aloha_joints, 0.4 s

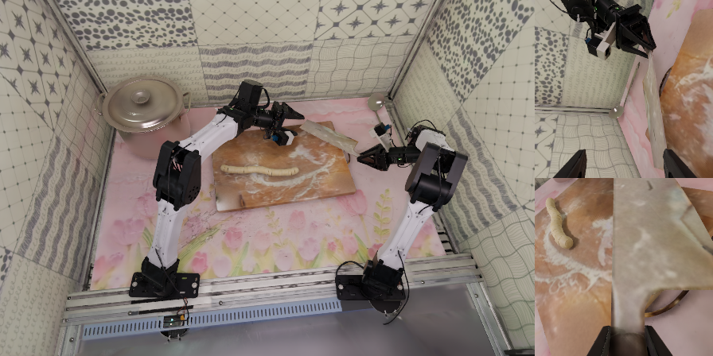R joints -24 128 95 -67 -59 -77, 418 -325 78, 26 82 -51, 80 -47 -37, 27. L joints -28 128 110 -16 53 101, 450 -84 204, 7 -94 -33, -33 29 -90, 58. Camera -185 20 944, 51 -1 -86, 1 -100 2
[-0.490, 2.233, 1.922, -0.287, 0.920, 1.764, 0.65, -0.412, 2.231, 1.659, -1.172, -1.027, -1.343, 0.29]

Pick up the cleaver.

[-0.525, 2.246, 1.983, -0.382, 0.952, 1.828, 0.66, -0.366, 1.997, 1.476, -1.104, -1.031, -1.131, 0.00]
